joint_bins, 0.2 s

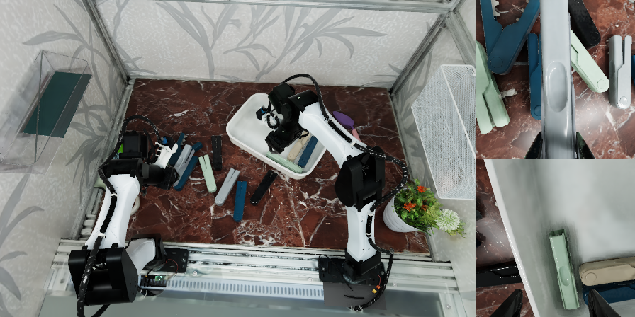R joints 31 123 114 -73 -5 -17, 373 -67 120, 6 14 -99, 74 -67 -5, 54. L joints 7 61 45 -53 23 20, 235 268 122, 37 -33 -87, -33 -92 21, 26. Camera -134 45 950, 47 2 -88, 6 -100 1

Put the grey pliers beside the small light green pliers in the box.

129 126 141 140 107 192 152 93 147 131 174 143 60 38
